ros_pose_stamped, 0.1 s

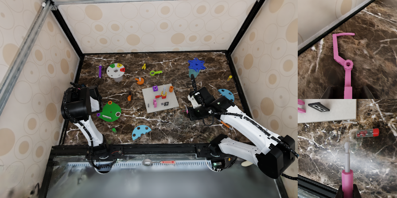R 169 -169 121, 20 29 -94, 19 -95 -25, 12. L 370 450 13, 62 55 -57, 66 -75 0, 40. Camera -150 43 923, 47 1 -88, -2 -100 -2
right_pose: {position: {x: 0.1693, y: -0.1691, z: 0.1211}, orientation: {x: -0.980, y: -0.081, z: -0.115, w: 0.138}}
right_gripper: {position: 0.0124}
left_pose: {position: {x: 0.3704, y: 0.4497, z: 0.0129}, orientation: {x: -0.828, y: -0.313, z: -0.434, w: 0.165}}
left_gripper: {position: 0.0401}

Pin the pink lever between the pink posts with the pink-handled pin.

right_pose: {position: {x: 0.1693, y: -0.1691, z: 0.1212}, orientation: {x: -0.980, y: -0.081, z: -0.115, w: 0.139}}
right_gripper: {position: 0.0000}
left_pose: {position: {x: 0.3703, y: 0.4480, z: 0.0091}, orientation: {x: -0.836, y: -0.306, z: -0.428, w: 0.160}}
left_gripper: {position: 0.0389}
